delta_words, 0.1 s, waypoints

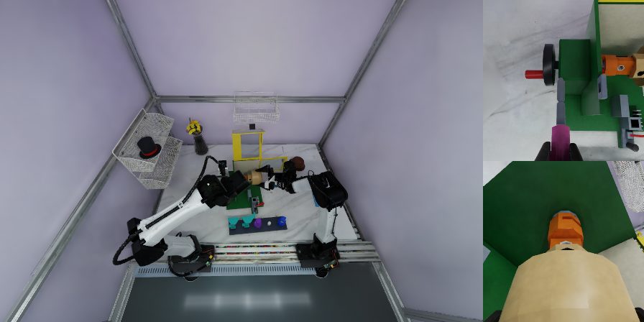R 100 767 491, -99 11 8, -5 -84 54, 82. L -71 612 349, -9 75 66, 99 1 12, 12. Camera 892, 1 78 62, 100 -1 0

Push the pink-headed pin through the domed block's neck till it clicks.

R down 3 away 1 tipaway 0 close 41 L left 1 cw 1 close 12
